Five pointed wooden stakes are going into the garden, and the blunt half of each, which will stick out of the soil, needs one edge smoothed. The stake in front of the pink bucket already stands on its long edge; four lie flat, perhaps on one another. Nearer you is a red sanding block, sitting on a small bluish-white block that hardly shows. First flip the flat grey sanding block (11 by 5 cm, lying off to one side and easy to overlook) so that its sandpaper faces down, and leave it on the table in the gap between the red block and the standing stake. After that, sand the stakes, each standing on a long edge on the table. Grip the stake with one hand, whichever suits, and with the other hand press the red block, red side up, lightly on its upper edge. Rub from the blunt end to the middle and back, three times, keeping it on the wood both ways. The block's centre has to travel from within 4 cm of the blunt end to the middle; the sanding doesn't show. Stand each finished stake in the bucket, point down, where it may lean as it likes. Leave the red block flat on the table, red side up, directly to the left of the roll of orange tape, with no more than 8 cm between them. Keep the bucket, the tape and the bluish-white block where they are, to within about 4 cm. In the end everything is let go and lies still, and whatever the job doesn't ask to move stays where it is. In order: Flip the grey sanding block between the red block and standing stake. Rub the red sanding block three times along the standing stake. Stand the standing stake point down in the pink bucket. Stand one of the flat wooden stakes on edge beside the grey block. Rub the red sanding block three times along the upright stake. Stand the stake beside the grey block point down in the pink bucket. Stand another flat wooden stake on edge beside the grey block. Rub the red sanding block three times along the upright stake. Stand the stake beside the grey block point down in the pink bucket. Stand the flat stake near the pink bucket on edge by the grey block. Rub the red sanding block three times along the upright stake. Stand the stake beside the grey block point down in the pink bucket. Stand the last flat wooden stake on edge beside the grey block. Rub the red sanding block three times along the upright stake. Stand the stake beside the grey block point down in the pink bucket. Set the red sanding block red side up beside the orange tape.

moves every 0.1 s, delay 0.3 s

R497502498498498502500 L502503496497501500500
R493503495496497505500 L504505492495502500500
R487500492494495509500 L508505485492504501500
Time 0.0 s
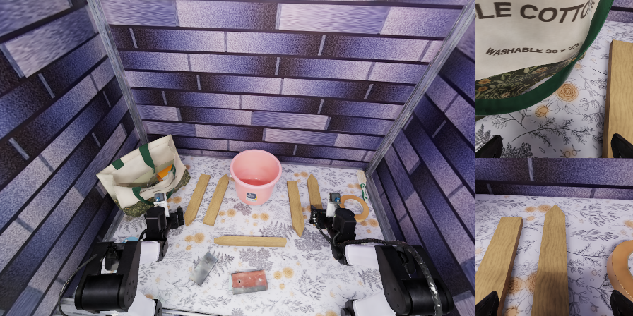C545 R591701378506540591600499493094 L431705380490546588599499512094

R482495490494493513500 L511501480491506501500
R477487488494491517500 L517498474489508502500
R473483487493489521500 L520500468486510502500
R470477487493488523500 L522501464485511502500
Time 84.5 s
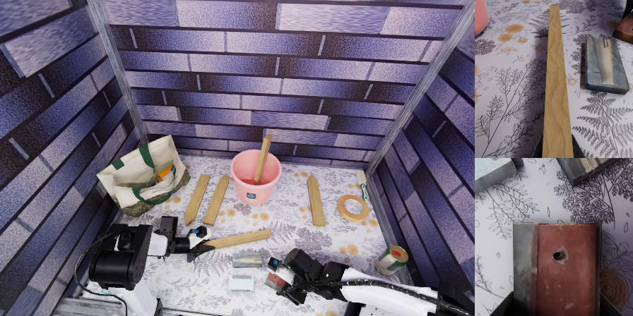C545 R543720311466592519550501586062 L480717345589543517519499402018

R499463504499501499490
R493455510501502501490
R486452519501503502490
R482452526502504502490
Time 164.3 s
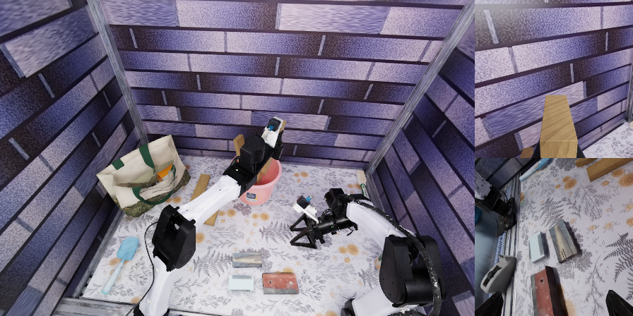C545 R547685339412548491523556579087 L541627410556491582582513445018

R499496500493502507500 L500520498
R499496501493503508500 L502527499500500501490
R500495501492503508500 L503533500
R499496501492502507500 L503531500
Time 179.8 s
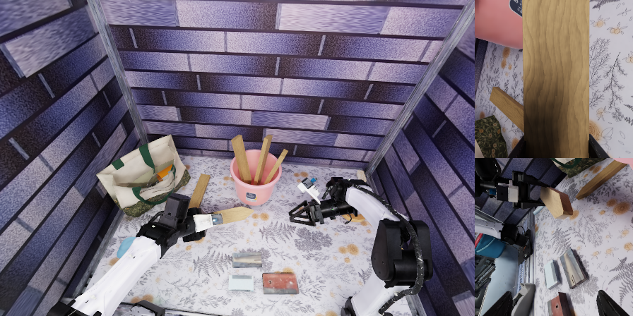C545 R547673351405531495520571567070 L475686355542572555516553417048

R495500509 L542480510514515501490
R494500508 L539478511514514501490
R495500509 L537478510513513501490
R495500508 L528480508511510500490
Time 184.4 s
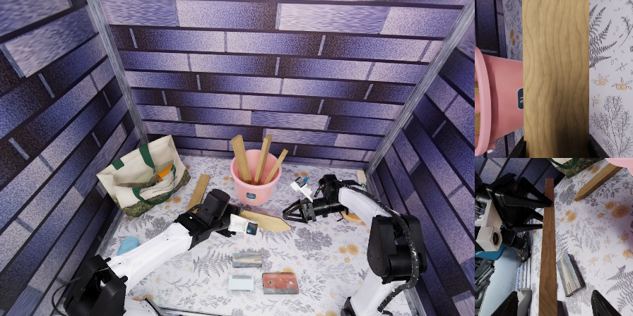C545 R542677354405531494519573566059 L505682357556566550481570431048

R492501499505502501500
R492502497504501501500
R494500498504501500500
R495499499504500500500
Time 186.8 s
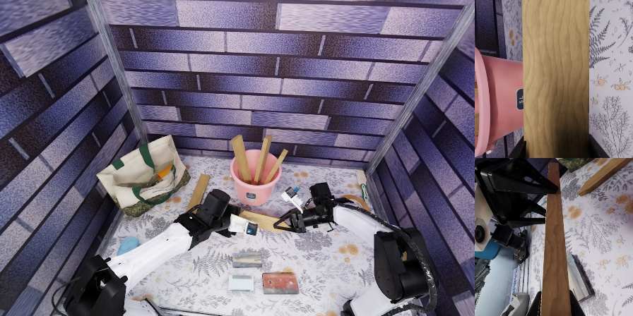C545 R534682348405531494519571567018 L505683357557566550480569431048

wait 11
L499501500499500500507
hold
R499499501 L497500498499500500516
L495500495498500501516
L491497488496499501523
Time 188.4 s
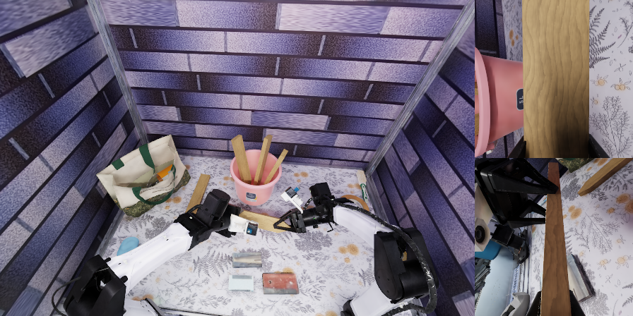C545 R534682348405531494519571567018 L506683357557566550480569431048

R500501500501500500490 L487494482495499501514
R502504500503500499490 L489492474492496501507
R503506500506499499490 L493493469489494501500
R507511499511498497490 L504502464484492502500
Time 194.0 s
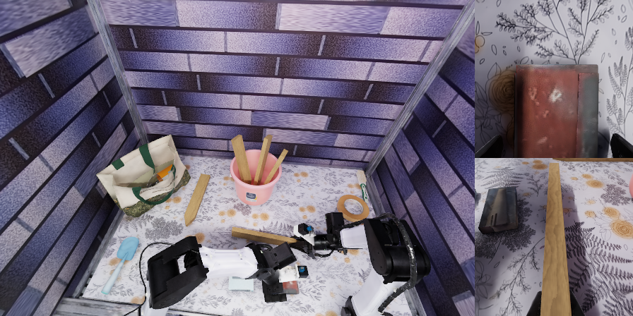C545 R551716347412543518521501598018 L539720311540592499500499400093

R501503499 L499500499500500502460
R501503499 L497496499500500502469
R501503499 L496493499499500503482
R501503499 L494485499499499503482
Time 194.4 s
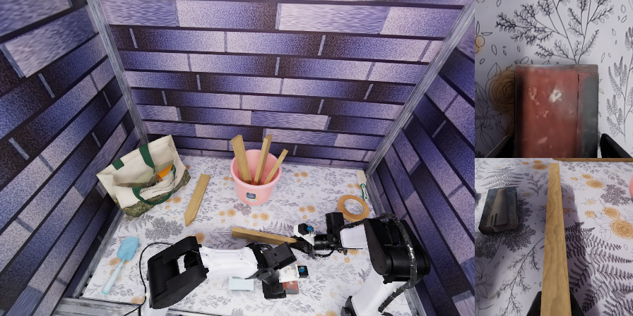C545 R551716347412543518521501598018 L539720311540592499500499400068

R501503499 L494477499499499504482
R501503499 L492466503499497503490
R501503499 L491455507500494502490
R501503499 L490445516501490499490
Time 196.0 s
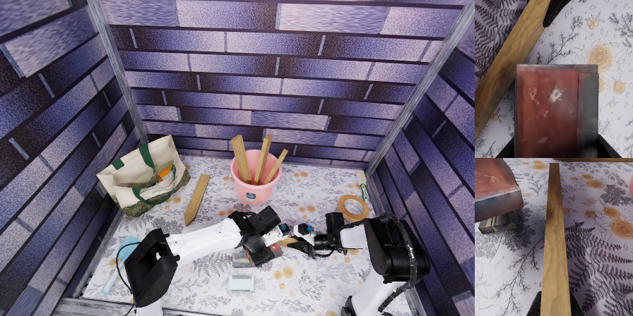C545 R551716347412543518521501598018 L524701333533594510538497408062

R501503499 L485482534506486496490
R501503499 L488486532507487496490
R501503499 L491489530507489496490
R501503499 L494491526506491496490
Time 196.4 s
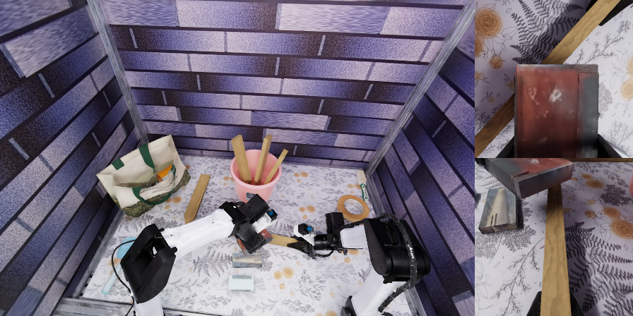C545 R551716347412543518521501598018 L517701343531594516553497415062

R501503499 L494497521505493497490
R501503499 L496502516504494498490
R501503499 L496506512503496499490
R501503499 L497507509503496499490
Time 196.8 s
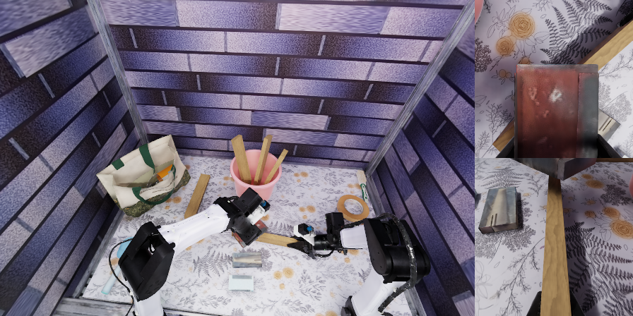C545 R551716347412543518521501598018 L514700350531593521560498420062

R501503499 L497506508503497500490
R501503499 L498504507503498500490
R501503499 L499502508503498499490
R501503499 L498502507503498500490
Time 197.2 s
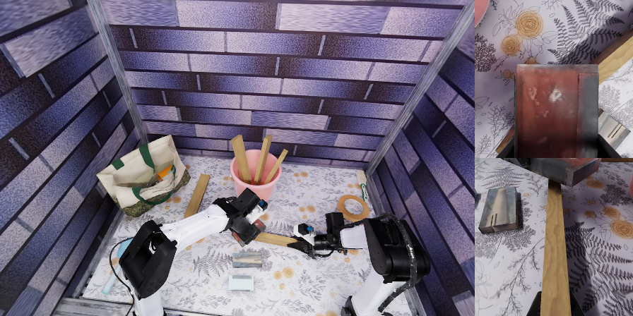C545 R551716347412543518521501598018 L513703352531592522562497422062

R501503499 L497503505502498500490
R501503499 L498501505502498500490
R501503499 L498499506502498500490
R501503499 L498497506503498500490
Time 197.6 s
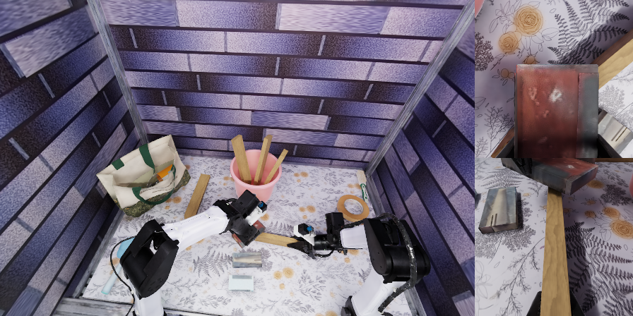C545 R551716347411543518521501598018 L513705352531592522562497422062

R501503499 L499496507503498500490
R501503499 L499496507503498500490
R501503499 L498496506503498500490
R501503499 L499496506502498500490
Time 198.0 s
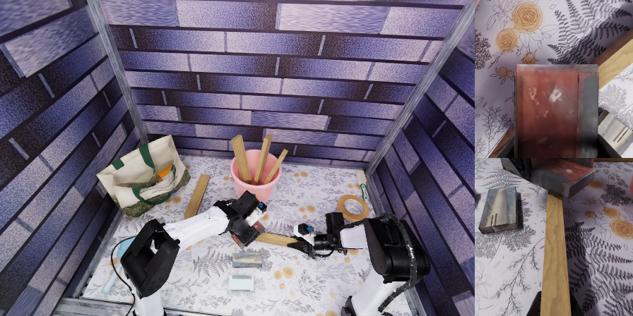C545 R551716347411543518521501598018 L513706352531593521562497422062

R501503499 L499496505
R501503499 L500496503
R501503499 L501496502
R501503499 L501496501
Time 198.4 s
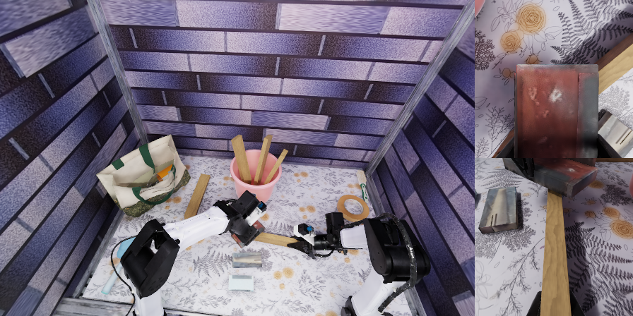C545 R551716347411543518521501598018 L512706353530593523563499422062

R501503499 L502497501
R501503499 L502497501
R501503499 L502497501
R501503499 L501497501
R501503499
R501503499
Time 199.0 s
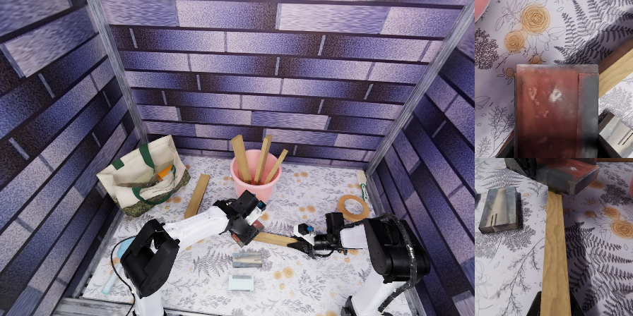C545 R551716347411543518521501598018 L512706353530592524564499423062

R501503499
R501503499
R501503499 L486507502501502500490
R501503499 L473513505502503501490
R501503499 L469515504502504501490
R501503499 L466509503501503500490
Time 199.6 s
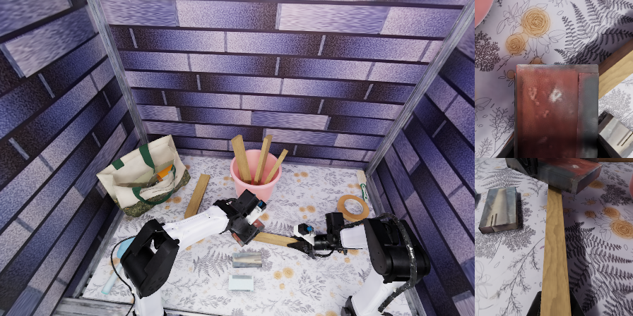C545 R551716347411543518521501598018 L512705354530592524564499423062

R501503499 L460507501500501501490
R501503499 L462507499499500502490
R501503499 L488507494498499501490
R501503499 L517506489498499499490
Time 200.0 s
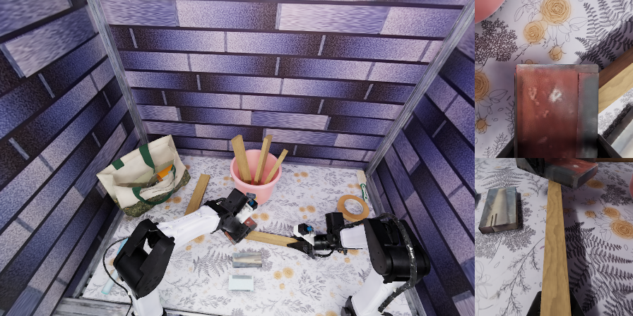C545 R551716347412543518520500598018 L504708357532591525564499423062

R501503499 L528506487
R501503499 L539506486498500498490
R501503499 L542507489
R501503499 L545507490
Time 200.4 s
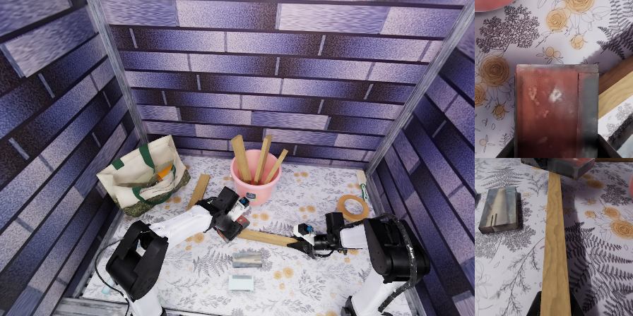C545 R551716347412543518520500598018 L500708358531591527567499425062

R501503499 L546507489
R501503499 L545508488497499500490
R501503499 L544508487497499500490
R501503499 L542509487497499501490
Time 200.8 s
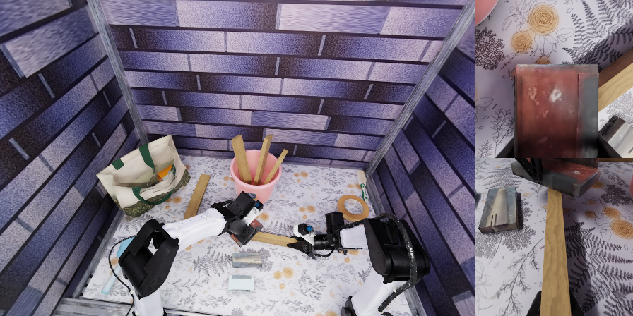C545 R551716347411543518520500598018 L513708355532591527566499425062

R501503499 L540509486497499502490
R501503499 L538509487497500502490
R501503499 L537509488498501502490
R501503499 L508509493499502504490
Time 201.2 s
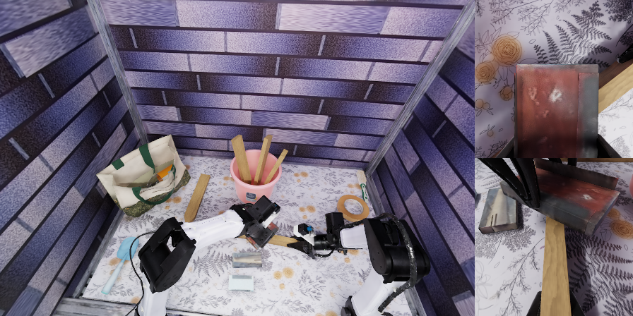C545 R551716347411543518520501598018 L528708352533591526565498424062

R501503499 L480509499500502505490
R501503500 L467509500500502506490
R501503499 L454510503499501507490
R501503499 L447510505499501507490
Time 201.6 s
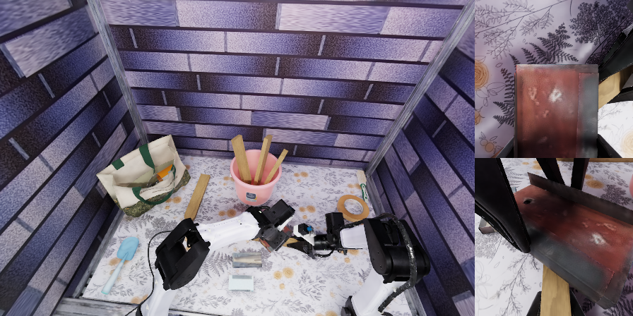C545 R551716347411543518520501598018 L539708349534590525563498423062

R501503499 L458509501499501507490
R501503499 L456509500499502506490
R501503499 L456508499499503505490
R501503499 L448508499498503505490
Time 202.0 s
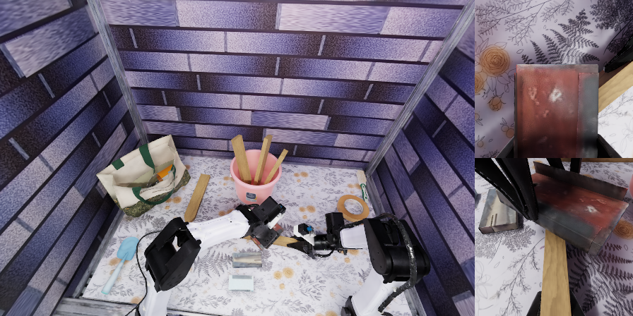C545 R551716347411543518520501598018 L529708352533591526564499423062

R501503499 L444508500498502504490
R501503499 L447508500498503504490
R501503499 L450508497498504504490
R501503500 L453507498498502503490
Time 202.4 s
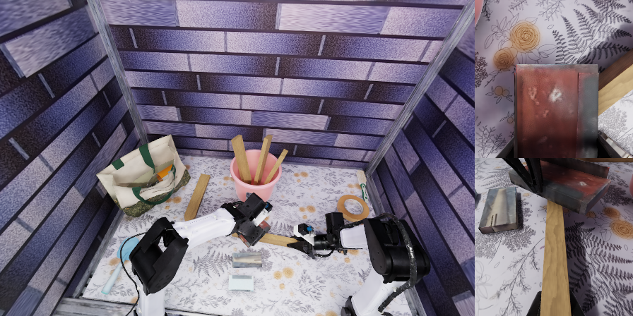C545 R551716347411543518520501598018 L516708355532591527564500423062

R501503500 L455507498498501502490
R501503500 L483507493497500501490
R501503500 L512506488497500499490
R501503500 L527506486497500499490
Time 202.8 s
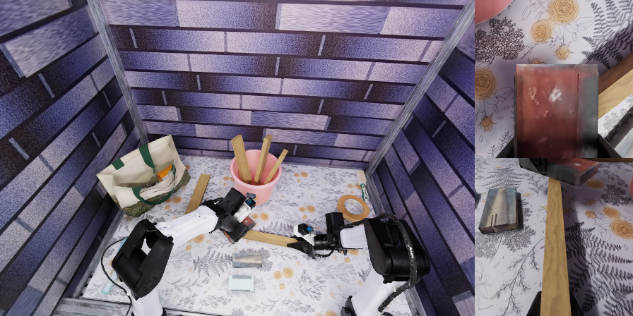C545 R551716347411543518520500598018 L502708358531591527565500424062

R501503500 L538506485497500498490
R501503500 L541507488
R501503500 L543507489
R501503500 L545508488
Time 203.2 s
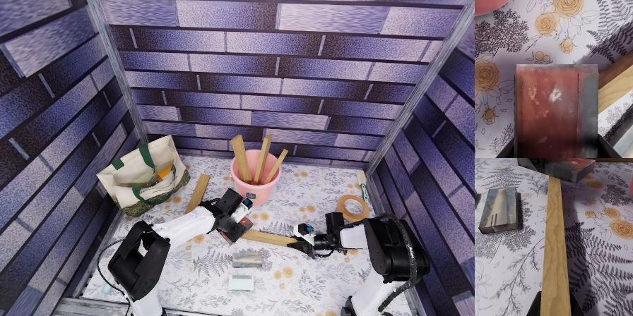C545 R551716347411543518520500598018 L503708357531591526566499425062

R501503500 L545508488498499500490
R501503500 L543508487
R501503500 L542509487497499502490
R501503500 L540509487497500502490
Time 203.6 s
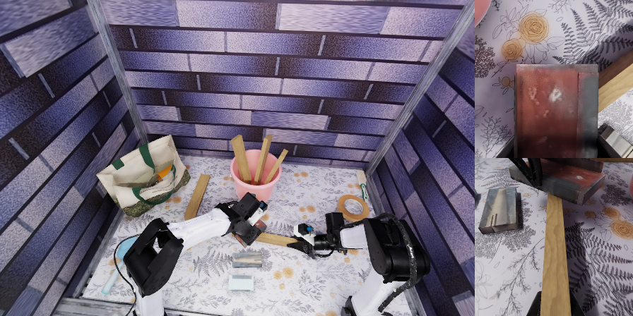C545 R551716347411543518520501598018 L517708354533591527566498425062

R501503500 L538509488498501502490
R501503500 L536509488498501503490
R501503500 L508509493499502504490
R501503500 L481509498500502505490
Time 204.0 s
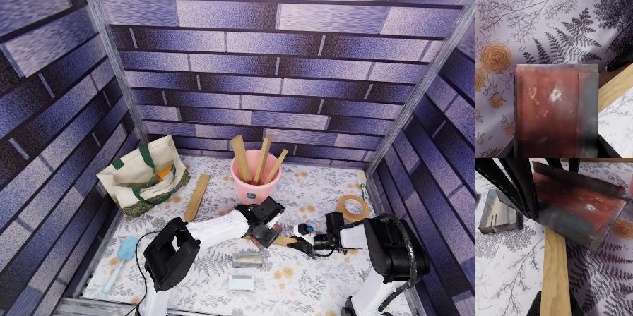C545 R551716347411543518520501598018 L532708351534591526565498424062

R501503500 L467509500500502506490
R501503500 L453510503499501507490
R501503500 L447509505499501507490
R501503500 L457510500499501507490
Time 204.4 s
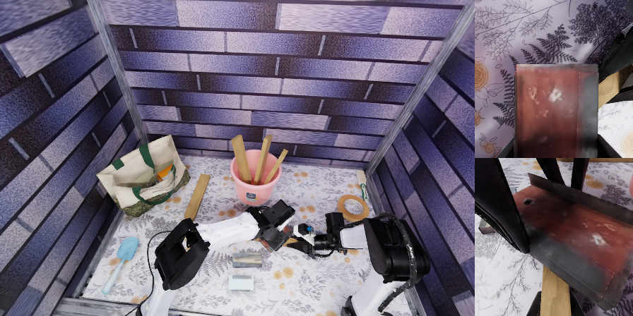C545 R551716347411543518520501598018 L538708349535590526563498422062

R501503500 L456509499499502506490
R501503500 L457508499499503505490
R501503500 L448508499498503504490
R501503500 L444508501498502504490
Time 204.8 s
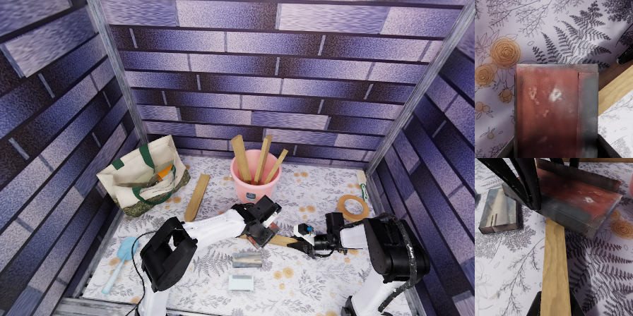C545 R551716347411543518520501598018 L526708353532591527564500423062

R501503500 L447508499498503504490
R501503500 L450508498498504504490
R501503500 L453507498498502503490
R501503500 L455507498498500503490
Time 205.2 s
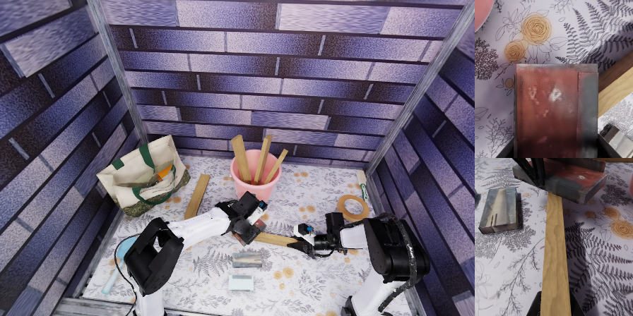C545 R551716347411543518520501598018 L512708356532591527565500424062

R501503500 L483507493497500501490
R501503500 L512507488497500499490
R501503500 L526506486497500498490
R501503500 L538507484497501498490
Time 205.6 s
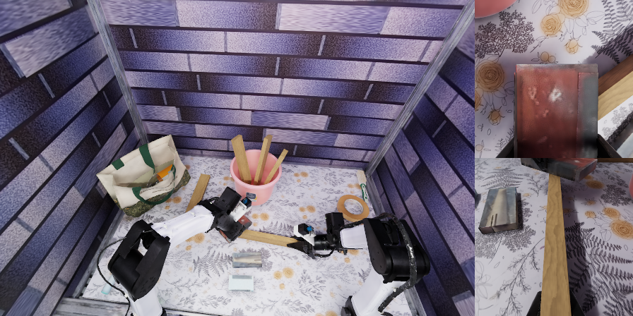C545 R551716347411543518520501598018 L499708359531591527567499425062

R501503500 L542507487
R501503500 L545507489
R501503500 L546507488
R501503500 L545508488
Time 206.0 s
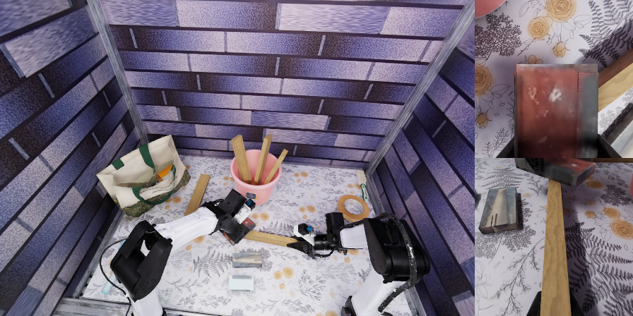C545 R551716347411543518520501598018 L506708356532591526566499425062

R501503500 L543508488497499501490
R501503500 L541509487497499502490
R501503500 L540509487497499502490
R501503500 L538509487498500502490
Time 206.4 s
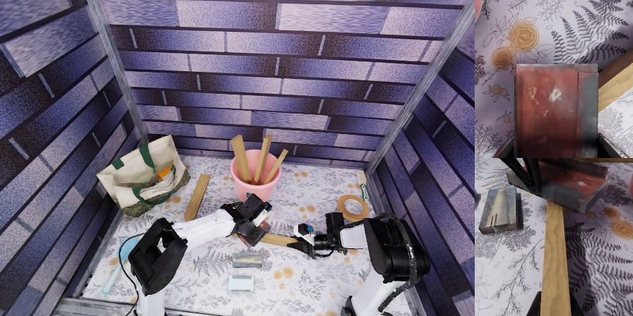C545 R551716347411543518520501598018 L521708353533591527565498424062

R501503500 L536508488498501502490
R501503500 L508509493499502504490
R501503500 L480509499500502506490
R501503500 L467509500500502506490
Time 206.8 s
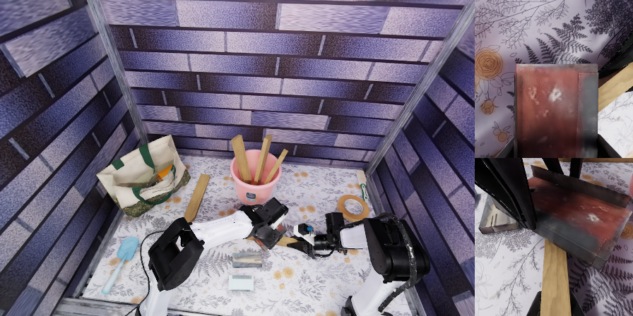C545 R551716347411543518520501598018 L535708350534591526564497424062

R501503500 L453510503499501507490
R501503500 L445510504499501507490
R501503500 L457509501499501507490
R501503500 L457509500499502506490
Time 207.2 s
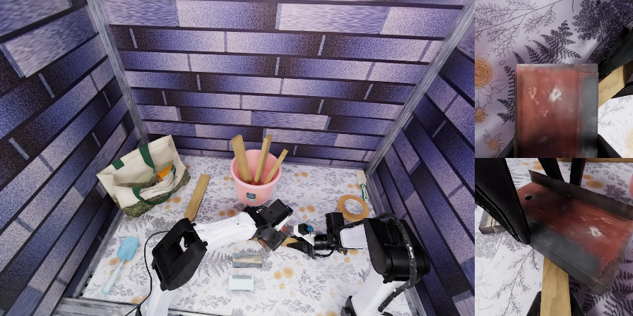C545 R551716347411542518520501598018 L535708350535590526563498422062

R501503500 L458508499499503505490
R501503500 L449508499499503505490
R501503500 L443508501498502505490
R501503500 L446508500498503504490
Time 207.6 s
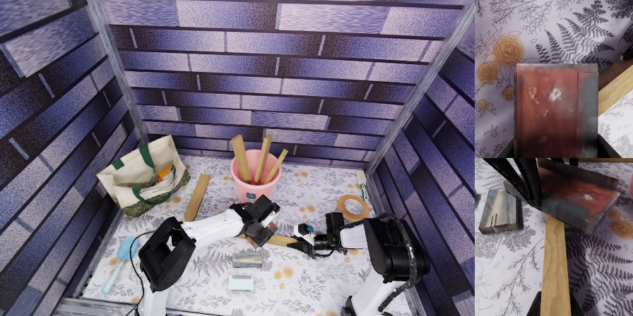C545 R551716347411542518520501598018 L524708353533591526563500423062

R501503500 L449508498498504504490
R501503500 L452508497498503503490
R501503500 L455508496497502503490
R501503500 L469506490496502503490
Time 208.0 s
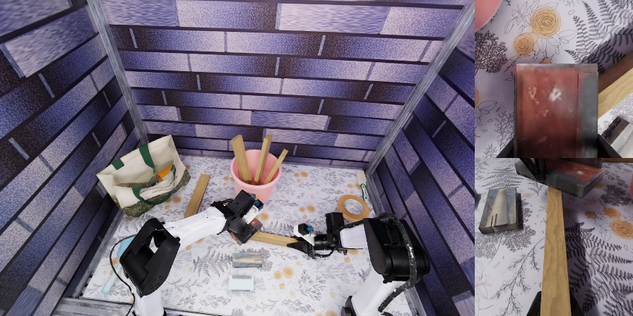C545 R551716347411542518520501598018 L509708357532591527565500424062

R501503500 L482505485494502503490
R501503500 L493482486496503502490
R501503500 L498459491499503501490
R501503500 L499460494
